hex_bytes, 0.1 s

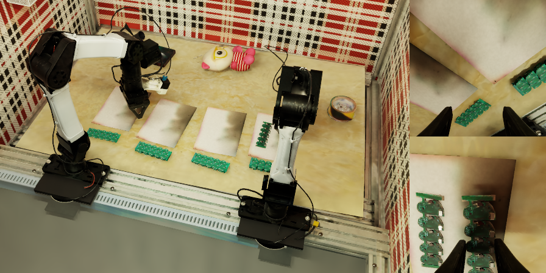R 264 1034 979, 3 98 20, 99 0 -17, 33. L -223 974 1025, -2 100 -2, 41 -1 -91, 58. Camera 1068, 0 73 68, 100 0 0

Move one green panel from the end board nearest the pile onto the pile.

8C38237D680780B7E7BE581585880E8057F688B588
